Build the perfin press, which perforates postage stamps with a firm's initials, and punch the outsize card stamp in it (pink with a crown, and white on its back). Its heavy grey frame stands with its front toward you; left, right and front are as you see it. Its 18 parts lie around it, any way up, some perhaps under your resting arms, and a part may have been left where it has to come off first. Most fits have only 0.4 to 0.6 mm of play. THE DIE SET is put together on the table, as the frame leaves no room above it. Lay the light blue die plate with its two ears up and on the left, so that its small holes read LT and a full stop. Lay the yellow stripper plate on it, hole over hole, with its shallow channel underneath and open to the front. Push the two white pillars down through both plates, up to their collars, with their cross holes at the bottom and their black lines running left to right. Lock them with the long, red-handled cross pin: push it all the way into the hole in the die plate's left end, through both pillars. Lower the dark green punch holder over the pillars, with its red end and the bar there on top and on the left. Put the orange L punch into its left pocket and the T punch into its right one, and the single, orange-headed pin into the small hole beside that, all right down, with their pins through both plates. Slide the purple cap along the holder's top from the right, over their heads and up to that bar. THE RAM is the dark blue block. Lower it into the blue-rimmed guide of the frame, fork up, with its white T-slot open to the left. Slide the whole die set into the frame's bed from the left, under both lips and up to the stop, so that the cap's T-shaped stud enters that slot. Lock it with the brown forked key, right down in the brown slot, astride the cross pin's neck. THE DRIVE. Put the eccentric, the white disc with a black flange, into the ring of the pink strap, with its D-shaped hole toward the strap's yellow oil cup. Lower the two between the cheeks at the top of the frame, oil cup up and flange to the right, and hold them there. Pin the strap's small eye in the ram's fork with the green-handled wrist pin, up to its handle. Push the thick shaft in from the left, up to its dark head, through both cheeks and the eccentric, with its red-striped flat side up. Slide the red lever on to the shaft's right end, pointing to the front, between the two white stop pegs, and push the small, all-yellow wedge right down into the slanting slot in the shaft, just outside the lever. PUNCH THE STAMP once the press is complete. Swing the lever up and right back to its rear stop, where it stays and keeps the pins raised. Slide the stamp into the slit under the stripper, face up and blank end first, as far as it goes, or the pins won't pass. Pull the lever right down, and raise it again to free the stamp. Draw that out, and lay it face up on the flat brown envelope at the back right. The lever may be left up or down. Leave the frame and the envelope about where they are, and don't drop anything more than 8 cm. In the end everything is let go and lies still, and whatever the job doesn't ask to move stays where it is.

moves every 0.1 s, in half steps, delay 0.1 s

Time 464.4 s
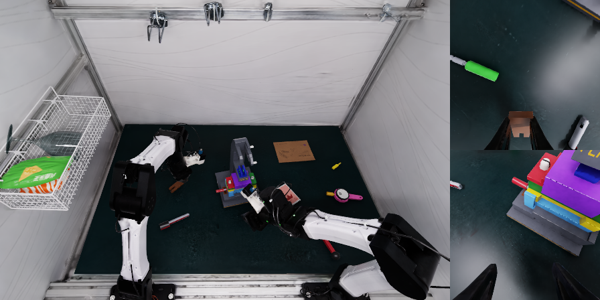C550 R523706347451573548570501571065 L460709381510599504557498418025

R494494504 L575460528536496447490
R496496505 L578458525534500444490
R497498503 L579454523535502442490
L579448521537504443490
L578444514537508443490
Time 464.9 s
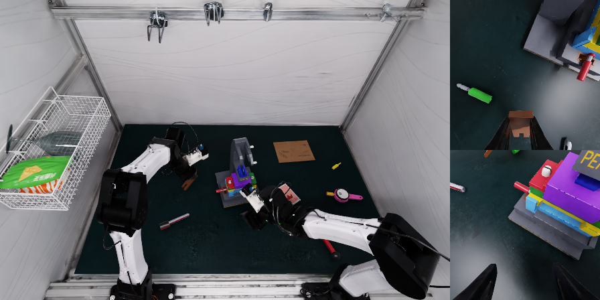C550 R522705347450572548570501572065 L472702382540589522557495418025

L576436512539510444490
L573434509539514444490
L571430502539516444490
L572428495539520444490
L572428487539524444490
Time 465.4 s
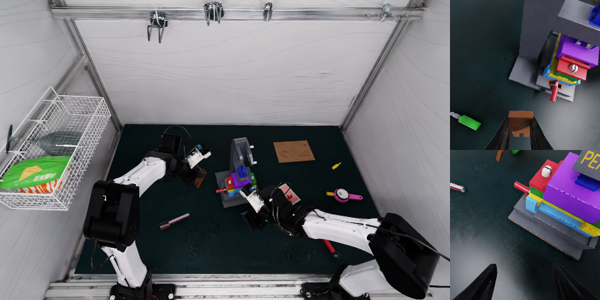C550 R522705347450572548570501572065 L482694379564569534551494414025

L569430478537526447490
L567432471537528449490
L565440466536530451490
L561446466535530455490
L547454476529524466490
